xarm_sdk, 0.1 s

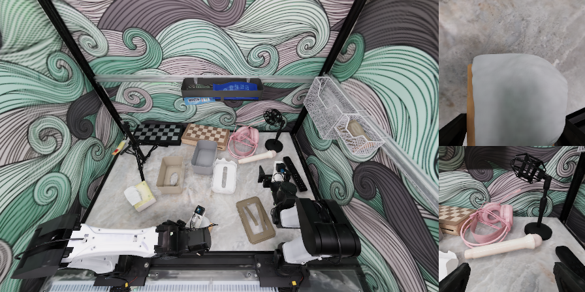R 366 -308 142, 100 2 -9, 3 -100 1, 93. L 104 34 60, 39 -18 -90, -42 -91 0, 93. Camera -58 -63 799, 65 0 -76, 0 -100 0
right.set_servo_cartesian([366.1, -308.2, 141.5, 175.1, -85.1, 6.3])
right.set_gripper_position(850)
left.set_servo_cartesian([103.8, 33.5, 60.1, -179.8, -25.6, -24.9])
left.set_gripper_position(850)

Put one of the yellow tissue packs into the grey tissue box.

left.set_gripper_position(763)
